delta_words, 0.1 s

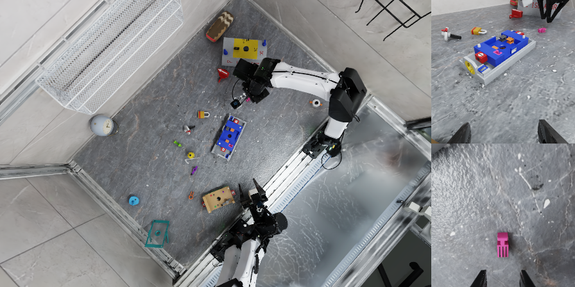R 157 875 278, 0 100 0, -60 -1 80, 30. L 128 848 -106, -32 31 89, 94 0 33, 61. Camera 928, 0 100 7, 100 0 0

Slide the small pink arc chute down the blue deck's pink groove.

R left 2 down 12 tipaway 0 close 1 L right 0 close 1
